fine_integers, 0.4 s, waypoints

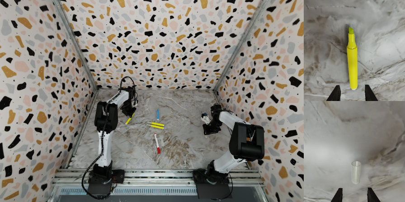R 266 -351 52, 2 0 -100, 20 -98 0, 33. L 406 218 55, -7 4 -100, -46 -89 0, 32. Camera -133 53 875, 64 -1 -77, 0 -100 1
26636,-35068,5151,-31227,-3209,-248,3271,40586,21764,5515,-30328,7349,1258,3221

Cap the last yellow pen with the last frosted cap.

26851,-35271,1765,-31216,-3419,-175,3328,40794,21652,1817,-30345,7343,1104,3284
